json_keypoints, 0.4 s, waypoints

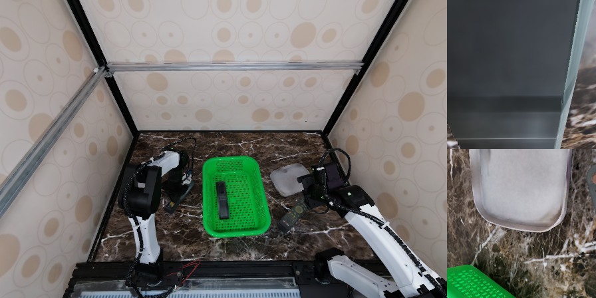R 253 -255 191, 58 4 -81, -77 -29 -57, 72. L 287 272 41, -27 15 -95, -51 -86 1, 6. Camera -129 65 881, 65 -1 -76, -1 -100 1
{"right": {"points": [183.4, -259.7, 288.2, 288.7, -242.0, 216.7, 217.7, -268.8, 164.7]}, "left": {"points": [319.4, 254.2, 155.0, 280.3, 261.3, 41.0, 293.6, 283.7, 40.8]}}

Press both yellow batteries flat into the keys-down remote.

{"right": {"points": [183.4, -259.7, 288.3, 288.7, -241.8, 216.8, 217.8, -268.7, 164.8]}, "left": {"points": [315.2, 255.5, 168.4, 279.5, 261.7, 53.3, 292.3, 283.6, 53.3]}}
